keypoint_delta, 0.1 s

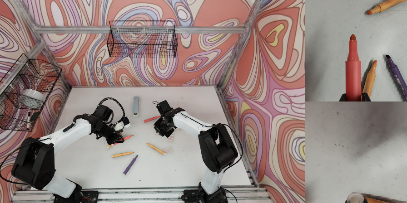R 34 812 437, -32 94 14, 72 33 -61, 14. L -168 789 383, 52 85 4, 47 -25 -85, 14. Camera 878, 0 77 63, 100 0 0

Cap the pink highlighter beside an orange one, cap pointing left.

R487492496469459553440462571 L518483512510490518520487490
